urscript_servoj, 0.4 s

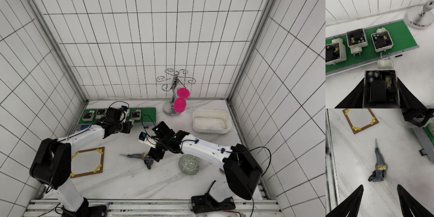R joints 43 83 55 -29 -14 -18, 240 -27 130, 23 55 -80, 91 -41 -1, 71. L joints -24 102 67 -16 -2 -4, 430 119 110, 60 -24 -76, -34 -94 2, 59. Camera -135 -68 860, 67 -4 -74, -9 -100 -2
servoj([0.7430, 1.4486, 0.9615, -0.4989, -0.2480, -0.3176]) # right
rq_move(61) # right
servoj([-0.4120, 1.7750, 1.1779, -0.2723, -0.0355, -0.0755]) # left
rq_move(94) # left

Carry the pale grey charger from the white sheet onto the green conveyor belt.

rq_move(58) # right
servoj([-0.5996, 2.2338, 1.8974, -0.5304, -0.3272, -0.3970]) # left
rq_move(132) # left
